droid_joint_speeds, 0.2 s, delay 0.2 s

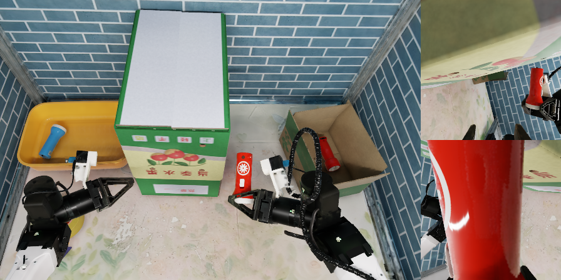R joints 19 60 49 -18 -45 47, 250 -89 281, 34 87 -35, 23 -44 -87, 47. L joints 3 69 33 22 64 -59, 309 168 247, 47 -87 -11, -24 -25 94, 33. Camera -5 5 963, 52 -5 -85, -2 -100 4

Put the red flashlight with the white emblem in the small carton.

[-0.53, 0.68, 0.86, -0.74, 0.37, -1.01, 0.72, 0.01, 1.02, 0.89, 0.26, -0.28, 0.63, 0.89]
